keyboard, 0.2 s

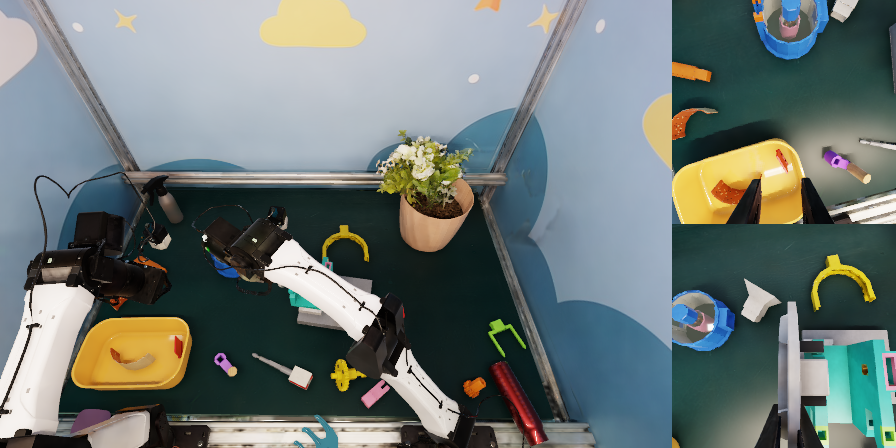R -125 679 441, 9 83 55, 99 0 -15, 12. L -370 667 376, 11 91 41, 96 0 -26, 30. Camera 898, 0 77 63, 100 0 0

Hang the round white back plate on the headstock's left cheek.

R> d7 f2 s2 x12
